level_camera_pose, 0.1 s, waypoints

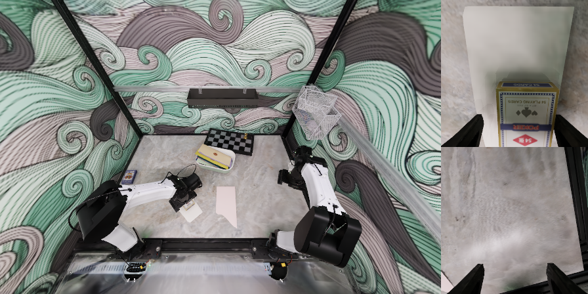R 332 657 313, 5 99 14, 94 0 -34, 69. L -197 777 274, -12 98 15, 74 -1 67, 79. Camera 801, 0 76 65, 100 0 0
R583664328505599514594500466069 L451694318488598515574499567079

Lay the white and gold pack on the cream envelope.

R583664328506599514594500466070 L450695318486598514574500567080
